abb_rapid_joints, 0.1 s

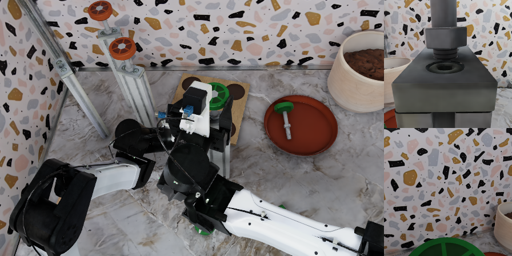R joints 62 106 85 39 80 -17, 349 8 381, 95 -32 5, -32 -95 0, 58. L joints -23 111 53 78 63 -17, 352 4 250, 7 -98 16, -100 -8 0, 30. Camera 0 -10 853, 51 10 -85, 6 -100 -8
T_ROB_R: MoveAbsJ [62.4,106.0,84.8,39.1,80.4,-17.4], vmax, fine, tool0;
T_ROB_R: g_MoveTo 57.7;
T_ROB_L: MoveAbsJ [-22.5,111.0,52.9,77.5,63.0,-17.0], vmax, fine, tool0;
T_ROB_L: g_MoveTo 30.4;

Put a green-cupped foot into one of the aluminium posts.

T_ROB_R: MoveAbsJ [62.2,105.9,84.5,39.7,81.9,-17.7], vmax, fine, tool0;
T_ROB_R: g_MoveTo 17.5;
T_ROB_L: MoveAbsJ [-22.6,111.0,53.0,76.7,63.5,-16.7], vmax, fine, tool0;
T_ROB_L: g_MoveTo 0.0;
